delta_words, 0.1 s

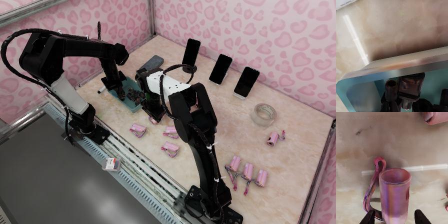R -56 693 466, 0 100 1, 72 1 -69, 40. L -248 688 614, 1 100 -3, 83 0 56, 0. Camera 733, 0 81 58, 100 0 0

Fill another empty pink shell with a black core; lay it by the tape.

R right 1 down 20 away 2 tipnear 1 close 1 L left 3 down 8 away 5 tipaway 1 ccw 1 tipleft 1
